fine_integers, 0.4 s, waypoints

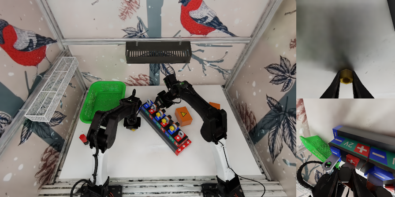R 458 7 142, 15 56 -81, -68 -53 -50, 26. L 361 162 13, 0 -1 -100, -3 -100 1, 24. Camera -111 72 887, 64 -1 -77, -2 -100 0
45783,732,14201,-23185,9947,1229,2641,36147,16182,1310,31350,-508,-49,2356

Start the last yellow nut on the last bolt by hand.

45648,1073,14146,-23193,9851,1320,0,35647,16190,9310,30480,224,2122,0
